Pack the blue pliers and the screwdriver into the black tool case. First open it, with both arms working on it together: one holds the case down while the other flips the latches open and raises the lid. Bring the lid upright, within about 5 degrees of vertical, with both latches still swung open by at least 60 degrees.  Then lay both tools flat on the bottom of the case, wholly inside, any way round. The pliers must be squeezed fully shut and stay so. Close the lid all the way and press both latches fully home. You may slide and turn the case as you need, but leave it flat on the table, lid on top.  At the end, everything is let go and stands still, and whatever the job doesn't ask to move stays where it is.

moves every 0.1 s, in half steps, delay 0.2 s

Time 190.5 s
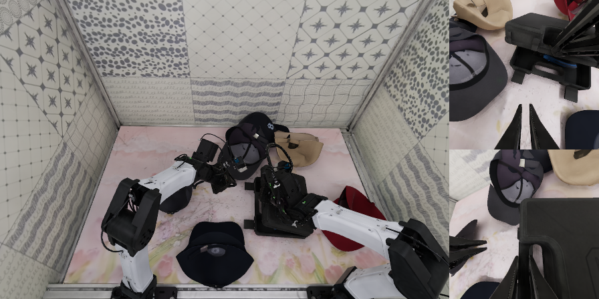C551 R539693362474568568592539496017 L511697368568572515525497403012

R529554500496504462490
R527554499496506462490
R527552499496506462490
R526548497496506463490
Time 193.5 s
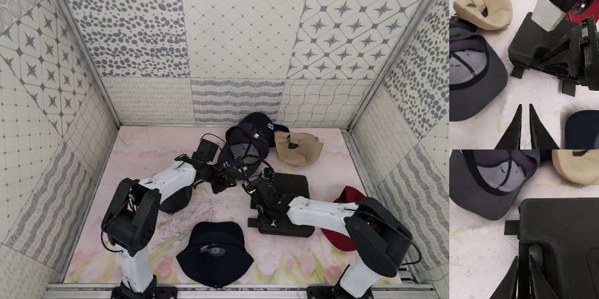C551 R539708363498574568600507495017 L511696368568572515525497403012

R523514494496504486490
R521514491496502486490
R521514491496504486490
R521514491496504486490
R523518492497504482490
R523524494495504480490
R523524494495504480490
R523520494497504482490
R523516492496502484490
R523514492496502486490
R523514492496502486490
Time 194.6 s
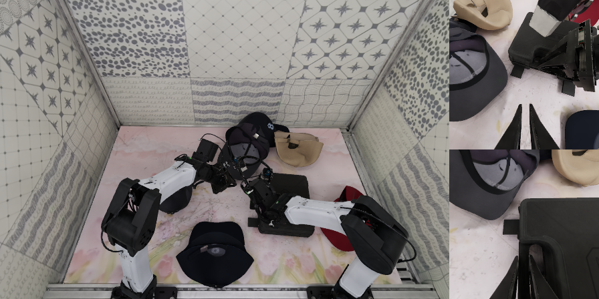C551 R539709364501574567600504495017 L511696368568572515525497403012

R521514491496502486490
R521514491496502486514
R521514491496502486500
R521514491496502486500
R519514491496502486489
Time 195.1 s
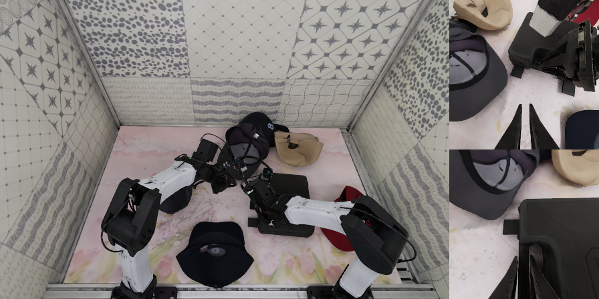C551 R539709364501574568600504494024 L511696368568572515525497403012

R517514490497502489489
R514512494496500491494
R515514492496500491500
R515514492496500491500
